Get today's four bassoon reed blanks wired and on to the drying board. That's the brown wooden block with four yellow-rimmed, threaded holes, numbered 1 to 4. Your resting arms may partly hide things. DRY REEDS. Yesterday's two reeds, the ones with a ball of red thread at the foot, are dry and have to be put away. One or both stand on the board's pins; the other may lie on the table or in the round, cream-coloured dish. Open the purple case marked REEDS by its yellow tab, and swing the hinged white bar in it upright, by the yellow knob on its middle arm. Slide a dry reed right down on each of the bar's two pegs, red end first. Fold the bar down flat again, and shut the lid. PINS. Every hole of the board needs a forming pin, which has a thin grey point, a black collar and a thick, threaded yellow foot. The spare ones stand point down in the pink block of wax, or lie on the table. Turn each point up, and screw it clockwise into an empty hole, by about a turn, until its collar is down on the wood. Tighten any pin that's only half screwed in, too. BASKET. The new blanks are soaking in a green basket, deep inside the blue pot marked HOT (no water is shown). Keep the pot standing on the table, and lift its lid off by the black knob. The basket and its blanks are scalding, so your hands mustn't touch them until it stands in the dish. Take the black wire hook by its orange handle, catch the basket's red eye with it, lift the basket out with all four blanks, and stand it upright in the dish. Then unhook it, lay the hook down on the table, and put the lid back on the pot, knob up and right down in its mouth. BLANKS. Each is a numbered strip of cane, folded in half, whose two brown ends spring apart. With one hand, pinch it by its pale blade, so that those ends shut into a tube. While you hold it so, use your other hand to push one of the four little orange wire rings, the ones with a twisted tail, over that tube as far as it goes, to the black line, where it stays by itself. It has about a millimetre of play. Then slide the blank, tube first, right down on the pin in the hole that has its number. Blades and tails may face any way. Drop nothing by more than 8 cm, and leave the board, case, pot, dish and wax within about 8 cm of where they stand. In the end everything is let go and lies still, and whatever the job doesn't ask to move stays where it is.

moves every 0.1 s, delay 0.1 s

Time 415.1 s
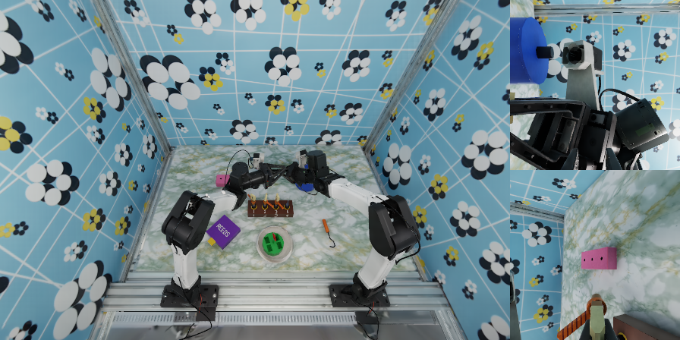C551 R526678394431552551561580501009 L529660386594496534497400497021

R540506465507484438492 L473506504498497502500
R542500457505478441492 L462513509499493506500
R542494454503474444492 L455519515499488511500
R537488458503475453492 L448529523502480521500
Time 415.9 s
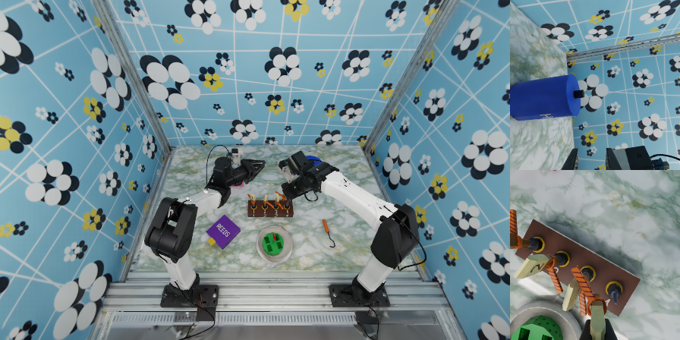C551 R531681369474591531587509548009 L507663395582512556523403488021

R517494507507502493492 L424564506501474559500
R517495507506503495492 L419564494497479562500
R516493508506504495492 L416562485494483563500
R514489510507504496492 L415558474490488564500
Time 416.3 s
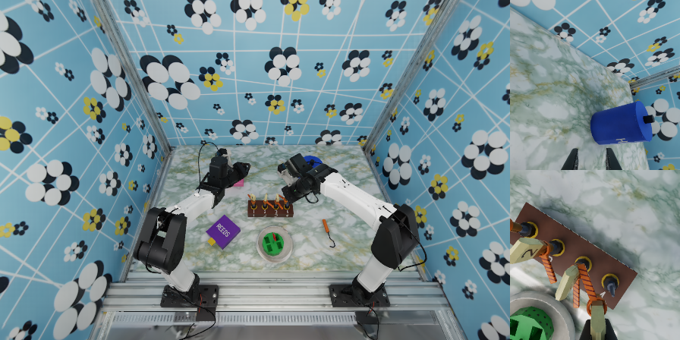C551 R533683367477593529585505552009 L487674399549542576572432491021

R514487511507505497492 L415555466487492564500
R513487511507505497492 L422547463485495558500
R513487511507505497492 L428541462485497553500
R513487511507505497492 L445533468486498539500
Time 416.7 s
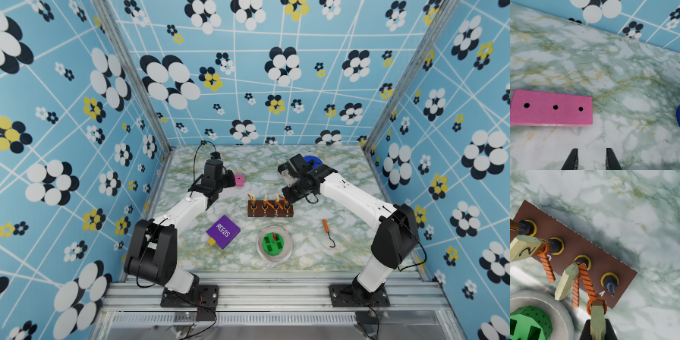C551 R533683368478593529585504552009 L470680394521560577596471496021

R512487510506504498492 L458527473488498528500
R509490508505503499492 L470522480490498518500
R505494505503502499492 L477520483492498513500
R503497504 L481519485493497510500
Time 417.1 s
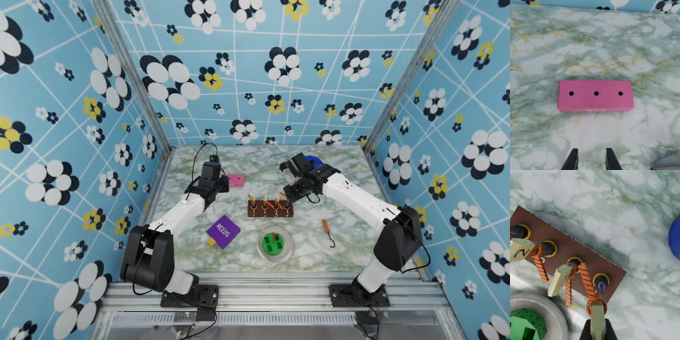C551 R535681369480592534586500550009 L462682390508566575600493496021

R501499503 L483518486493497508500
R500499502 L484517487493496507500
L485516487493496506500
L487514489494497505500
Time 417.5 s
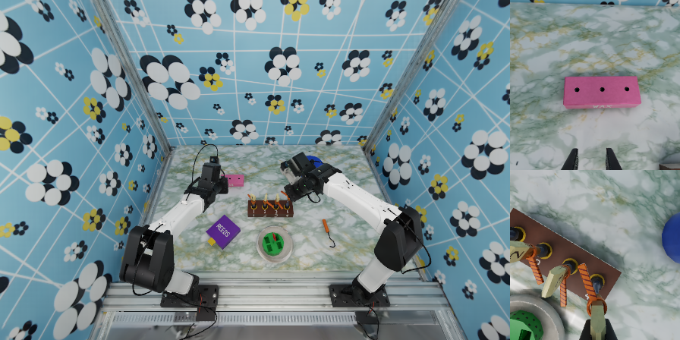C551 R536680370481592535587499549009 L460684388505568573600497496021

L491509493496498503500
L495504497
R499502499 L498501499
R499502499
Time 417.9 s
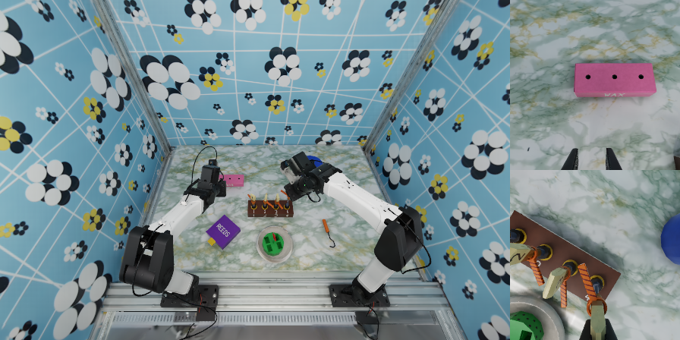C551 R535680370481591536587499549009 L457687386501571570600501498021

R499502499
R499502499
R499502499
R500502499
R500503499
R500502499
R500502500
R500502499
R500502500
R500502500
R500502500
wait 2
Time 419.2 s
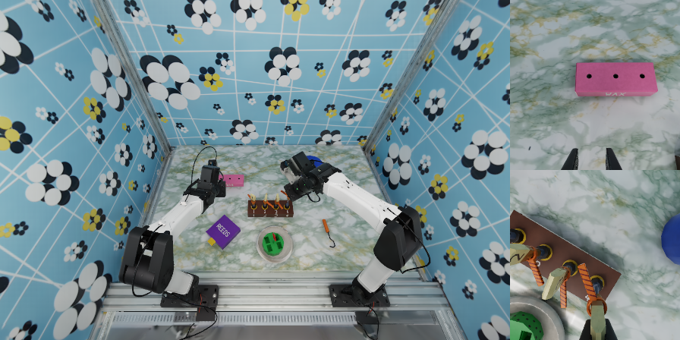C551 R535680370481592535587499549009 L457687386500571570600501499021

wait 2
R500502500
R500503500
R500505500
R500506500
R500508501
R500509501
R500510500
R501510500
R501510500
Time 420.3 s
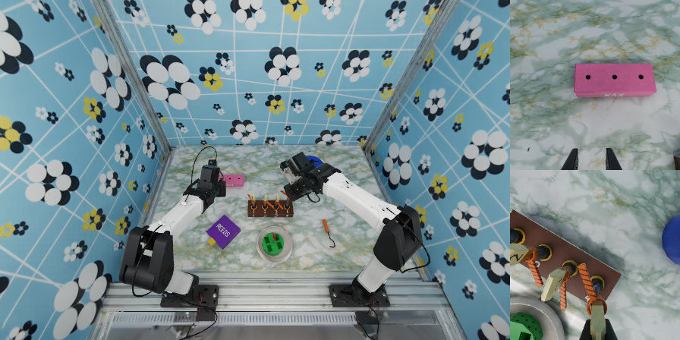C551 R535681370481592535587499549009 L457687386501571571600500498021

R500509500
R500509500
R500509500
R500510500
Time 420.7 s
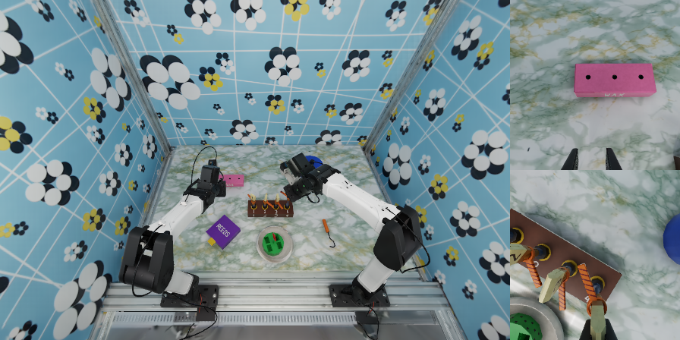C551 R535682370481592535587499549009 L457687386501571571600500498021

R501510500
R501510500
R500510500
R500511500
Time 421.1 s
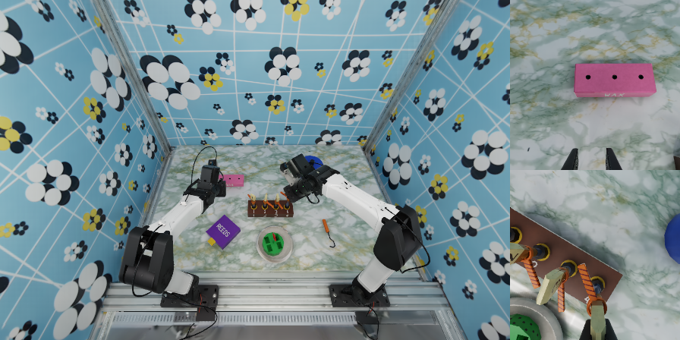C551 R535683370481592535587499549009 L457687386501571571600500498021

R501512500
R501513500
R500514500
R500514501
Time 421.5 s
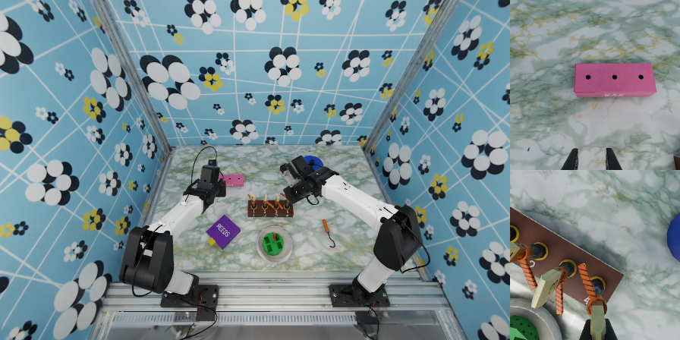C551 R535685370481592535587499549009 L457687386501571571600500498021

R500514501
R500514501
R500514501
R500514500
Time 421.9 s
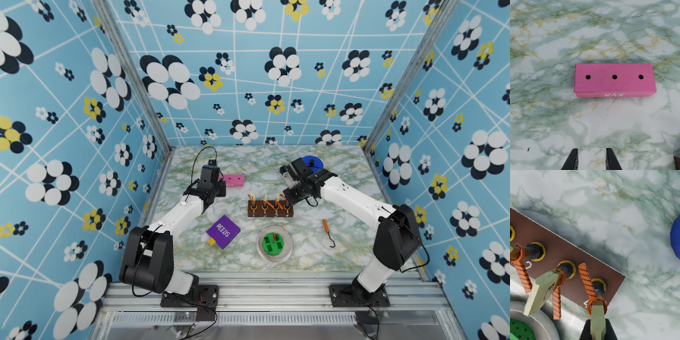C551 R535688370481592535587499549009 L457687386501571571600500498021

R501515500
R500513500
R500511501
R500510501
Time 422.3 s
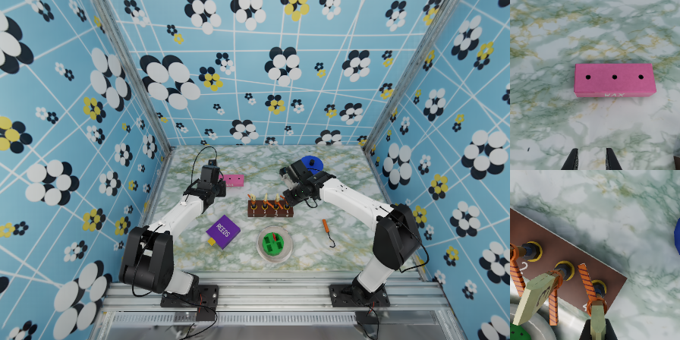C551 R535690370481592535587499549009 L457687386501571571600500498021

R501510500
R501509500
R501509499
R500500500
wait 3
R500500500500500500517
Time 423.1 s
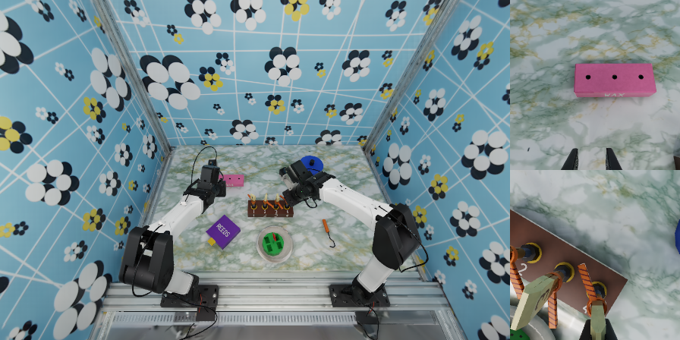C551 R535690370481592535587499549009 L457687386501571571600500498021

R500501499500500500517
R502499497499500499514
R503497495
R506489490498500499500
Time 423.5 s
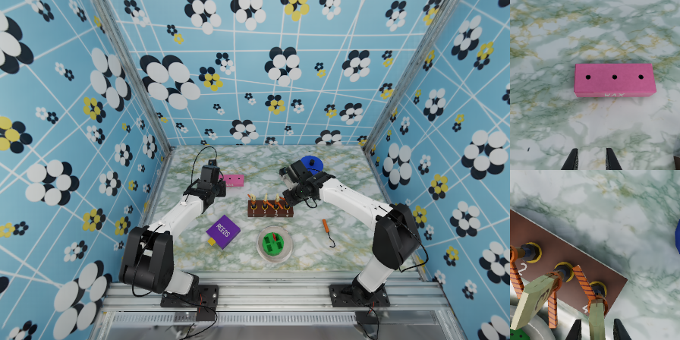C551 R535690370481592535587499549024 L457687386501571571600500498021

R508481487
R509471485
R509462485
R506462489503500502500
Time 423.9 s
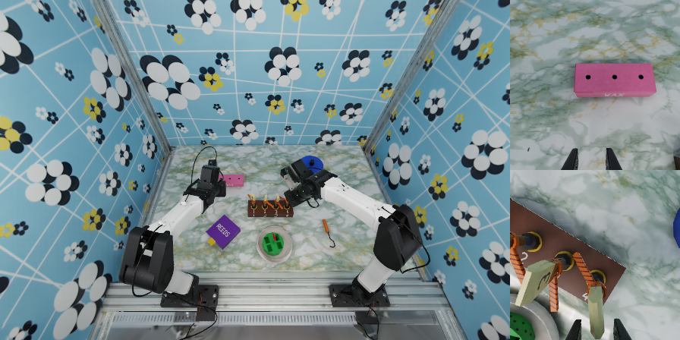C551 R537687367483593532587499549024 L457687386501571571600500498021

R504468492503500502500
R503481493
R503489494
R503492495
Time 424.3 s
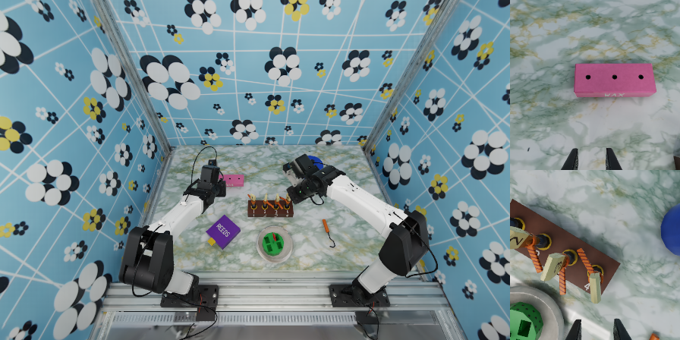C551 R538680366482592534587499549024 L457687386501571571600500498021

R502492496
R501492497
R501492498
R501493498
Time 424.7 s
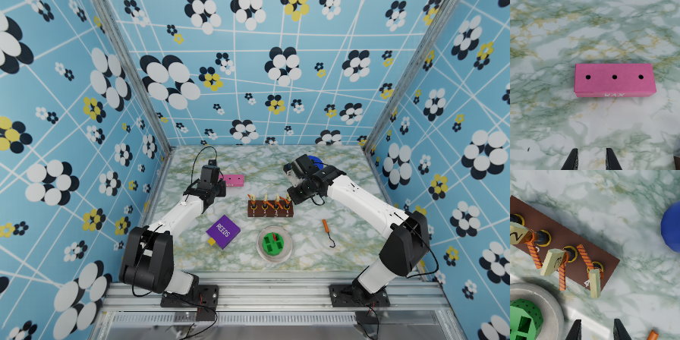C551 R538679366482592534587499549024 L457687386501571571600500498021

R500497499
hold
R500502500
R500502500
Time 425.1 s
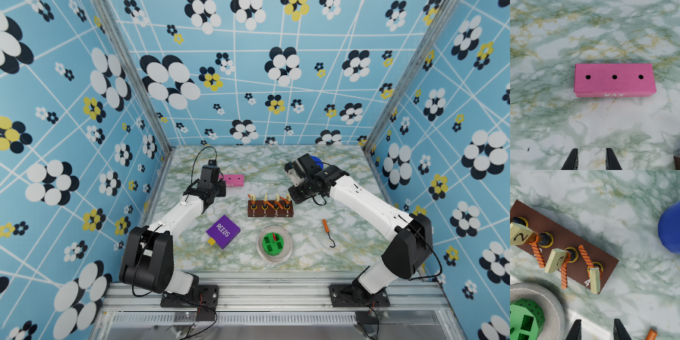C551 R538677365481592535587499549024 L457687386501571571600500498021

R500502500
R500502500
R500502500
R500502500
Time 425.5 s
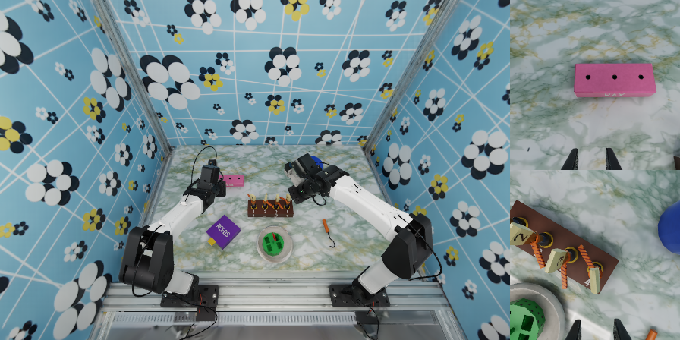C551 R538677365481592535587499549024 L457687386501571571600500498021

R500502500
R500502500
R500502500
hold
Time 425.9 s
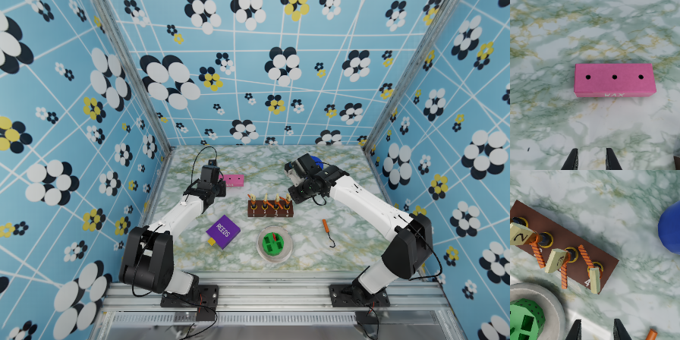C551 R538677365481591535587499549024 L457687386501571571600500498021

hold
R500502500
hold
hold
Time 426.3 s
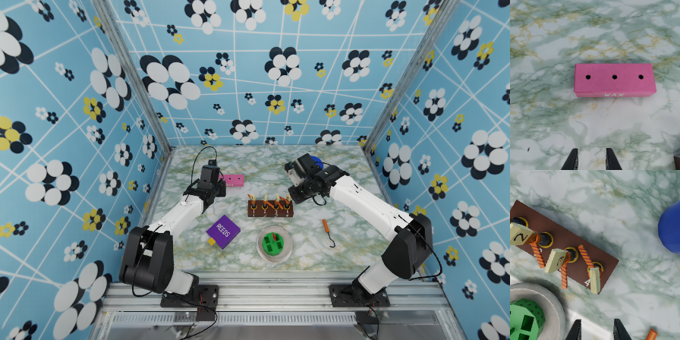C551 R538677365481592535587499549024 L457687386501571571600500498021

hold
hold
hold
hold
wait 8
done
